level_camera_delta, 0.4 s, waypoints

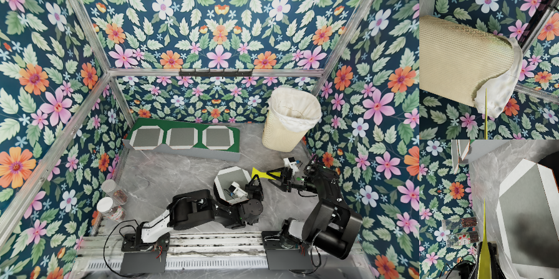R 279 706 368, -85 35 40, 34 94 -8, 58. L 223 725 375, 27 -4 96, -34 -94 5, 3. Camera 898, 1 77 64, 100 -1 0

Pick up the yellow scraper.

R500497501503500499499 L500500500500500500497
